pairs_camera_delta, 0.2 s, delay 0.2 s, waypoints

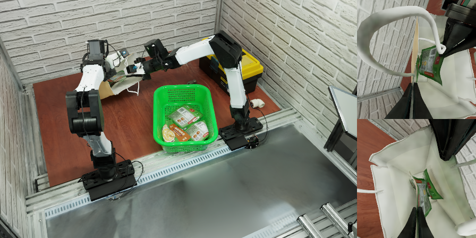R -226 -201 1377, -89 27 38, -30 -95 -2, 3. L -306 -223 1298, -5 -17 98, 54 82 17, 2. Camera 1025, 0 -70 -71

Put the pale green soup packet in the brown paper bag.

R: position x=+0 y=+0 z=+0 rotation rx=+0.0 ry=-0.2 rz=+0.1 grip=-3 | L: position x=+0 y=+0 z=+0 rotation rx=-0.3 ry=+0.0 rz=-0.3 grip=-2
